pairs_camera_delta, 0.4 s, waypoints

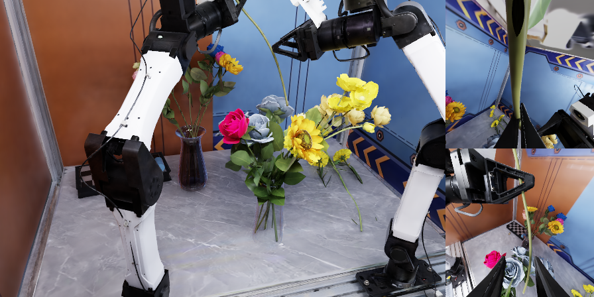R 130 -227 788, -82 1 58, 50 -51 70, 45. L 39 -325 791, 68 -55 49, 61 4 -79, 3. Camera 721, 0 -88 -48

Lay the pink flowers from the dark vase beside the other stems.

R: grip=+1 | L: position x=-2 y=-2 z=-9 rotation rx=+0.8 ry=-0.1 rz=-0.5 grip=-3
